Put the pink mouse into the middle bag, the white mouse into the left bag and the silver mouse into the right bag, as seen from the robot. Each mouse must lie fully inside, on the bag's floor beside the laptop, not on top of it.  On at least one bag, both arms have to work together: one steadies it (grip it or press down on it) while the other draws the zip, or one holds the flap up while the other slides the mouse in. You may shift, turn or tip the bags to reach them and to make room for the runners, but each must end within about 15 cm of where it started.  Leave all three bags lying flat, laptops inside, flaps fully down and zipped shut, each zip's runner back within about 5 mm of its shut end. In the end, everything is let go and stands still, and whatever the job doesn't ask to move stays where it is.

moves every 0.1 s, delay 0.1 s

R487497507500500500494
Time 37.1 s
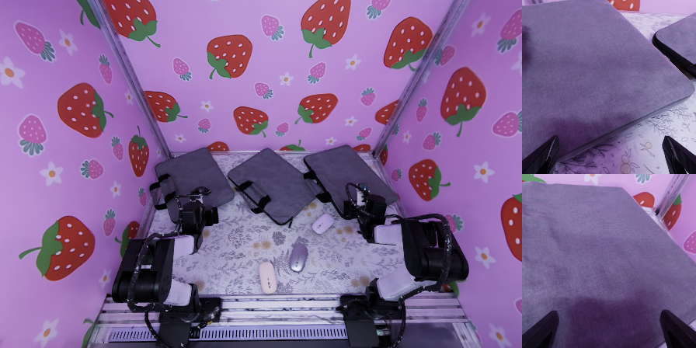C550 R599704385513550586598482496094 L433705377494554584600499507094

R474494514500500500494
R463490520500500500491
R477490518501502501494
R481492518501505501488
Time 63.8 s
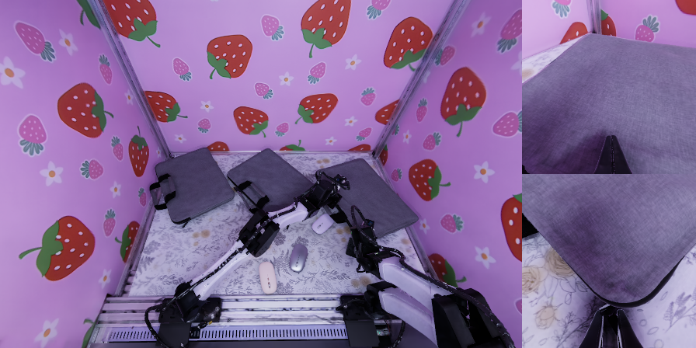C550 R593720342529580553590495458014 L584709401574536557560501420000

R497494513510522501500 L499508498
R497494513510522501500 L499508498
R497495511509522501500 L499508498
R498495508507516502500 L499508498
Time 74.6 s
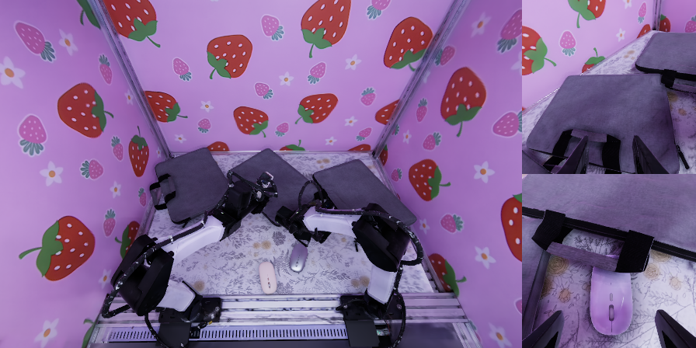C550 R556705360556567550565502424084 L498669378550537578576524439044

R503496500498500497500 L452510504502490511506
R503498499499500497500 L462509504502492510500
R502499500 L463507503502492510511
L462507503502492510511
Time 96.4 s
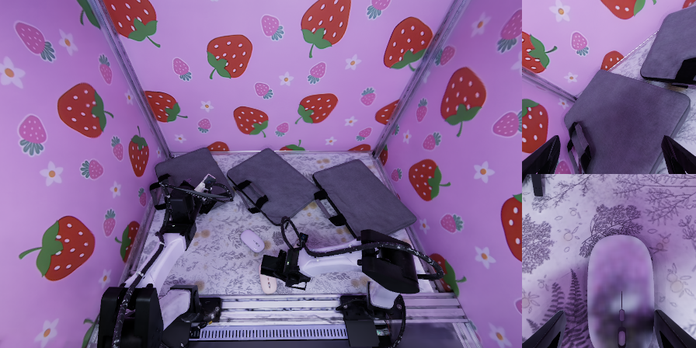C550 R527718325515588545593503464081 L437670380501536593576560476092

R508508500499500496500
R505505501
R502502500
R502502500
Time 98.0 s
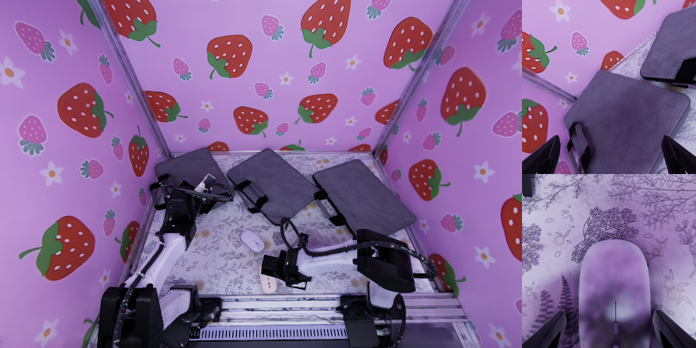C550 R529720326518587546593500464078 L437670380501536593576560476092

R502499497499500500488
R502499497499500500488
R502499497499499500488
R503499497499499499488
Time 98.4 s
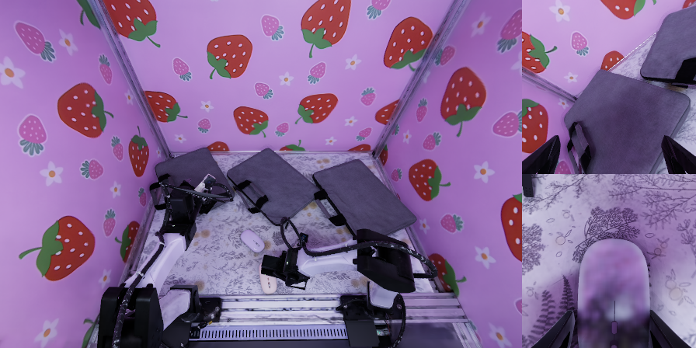C550 R528720326517587546593501464062 L437670380501536593576560476092

R503499497499499499488
R503499497499500499488
R503499497499500499494
R503499497499500499494
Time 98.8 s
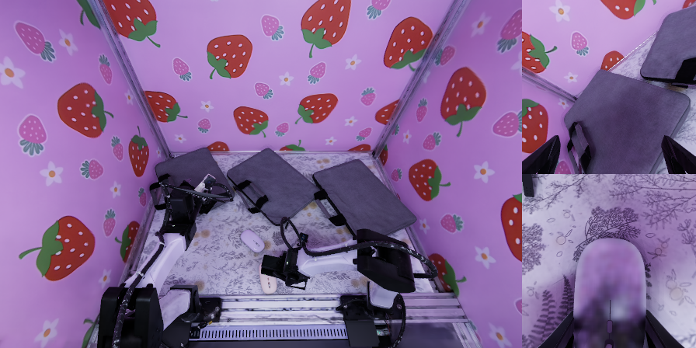C550 R528720326517587546593501464058 L437670380501536593576560476092

R503484497499500499494
R503469498499500499504
R500465500
R491453505503500504500
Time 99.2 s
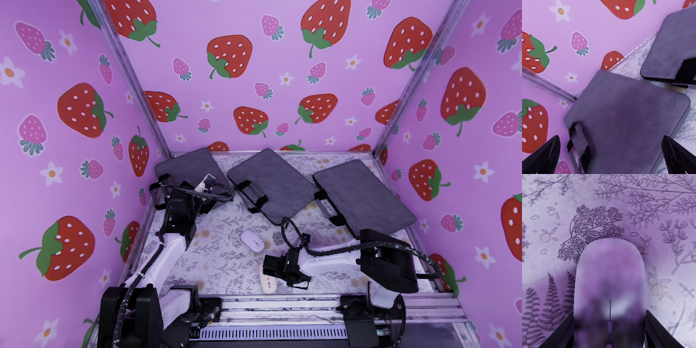C550 R532716324522588542593494464058 L437670380501536593576560476092

R488448507504500505500
R490453507504500505500
R498454511505498504500
R506456514504497503500
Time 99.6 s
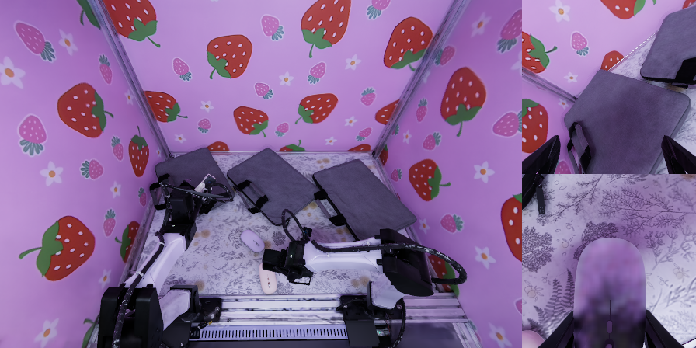C550 R531705324520589542593495464058 L437670380501536593576560476092

R516462522504494503500
R522468530505492505500
R522477530505490504500
R524484529505488503500
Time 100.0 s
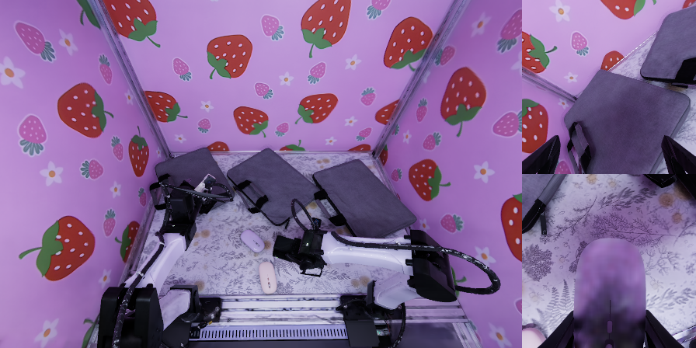C550 R542697329519589541595495468058 L437670380501536593576560476092

R519486532506486504500
R517486533506486505500
R515484534507486506500 L515500495502504503500
R513483534508486506500 L529501491504508505500
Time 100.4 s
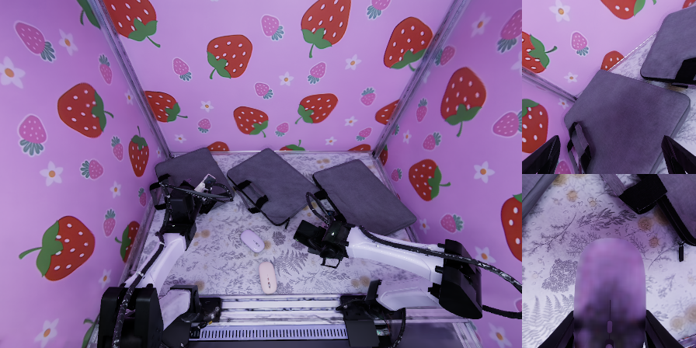C550 R554696334516590540597493476058 L437671380502536593576560475092

R513484536508486506500 L541502487506511507500
R505484530508488505500 L531496490507508506500
R505484532509487505500 L528492492509507507500
R508483534509487505500 L530490492510507507500
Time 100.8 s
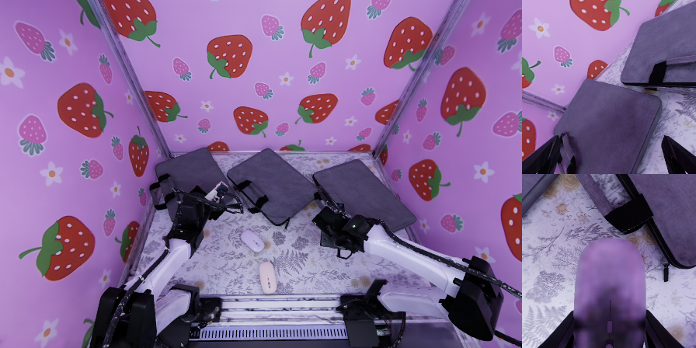C550 R561695339512591539599494486058 L449674376511535593570564468092

R516482538510487506500 L539492489511510508500
R508481534511489505500 L529491492509507506500
R508482534511487505500 L527490493510506506500
R511483536511486505500 L530489492511507507500
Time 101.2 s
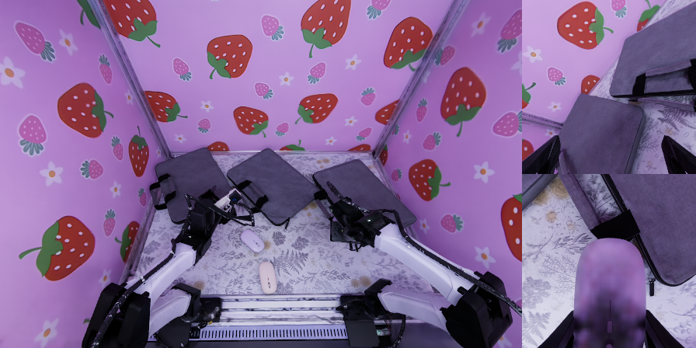C550 R569694343507592538600496493058 L461674373519531593562570464092

R521483540512487505500 L539493489511509508500
R512482536513489504500 L528495492508506506500
R512483537514486503500 L526496493508506506500
R518484539514485503500 L528495493509506506500
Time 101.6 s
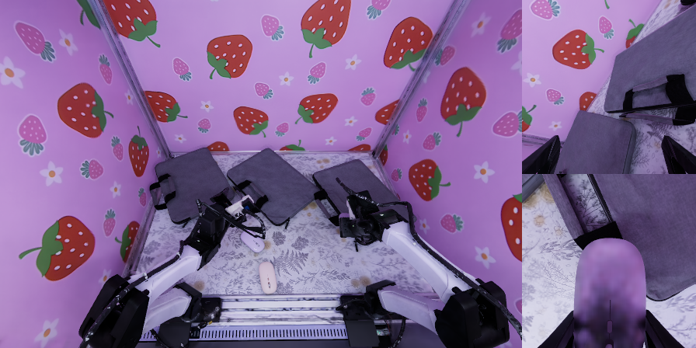C550 R577695347501593537600499500058 L472674370527526593554576463092

R530486543514485503500 L538497489510509507500
R522486540514487501500 L530497492508507506500
R520486541514484501500 L528495492509507506500
R523484543515483500500 L530493492510507506500
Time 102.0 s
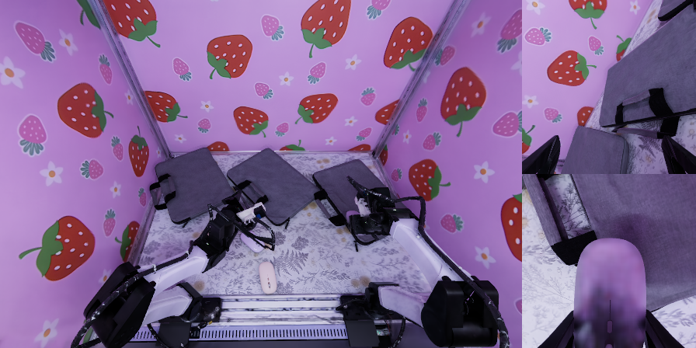C550 R587697351495594535600502508058 L483675366535524591544581462092

R534484547516484500500 L539495489510509506500
R528480546517486499500 L530495492509507505500
R528478548518485498500 L530492493509507504500
R532479548518484498500 L533488493510507504500
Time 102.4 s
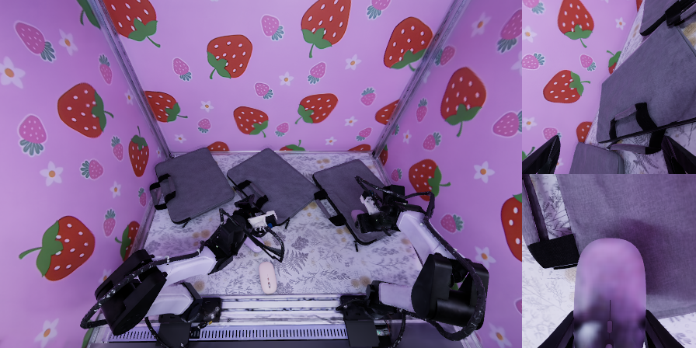C550 R596700355488594533598506517058 L493678363543522587534586461092

R541482549517485498500 L541489490511510505500
R535482544517487497500 L534486493510508503500
R532484542516486496500 L534484494511508502500
R533485541516485496500 L538484493511508502500
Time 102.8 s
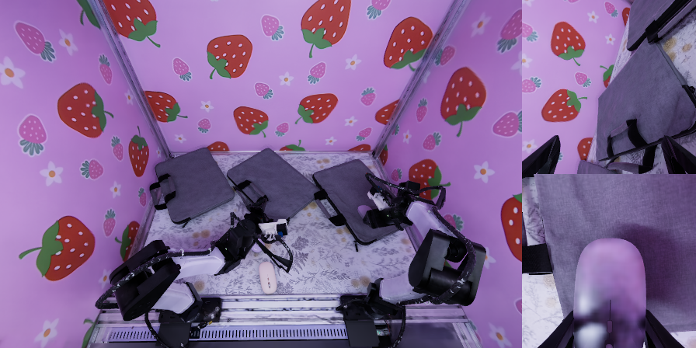C550 R606701360482592534596509526058 L504679359551521583524590463092

R540489543515486496500 L546486490511510504500
R533489536514489496500 L534487493509508502500
R520492530513491496500 L533486493510508502500
R511495525512494496500 L536488492510509503500
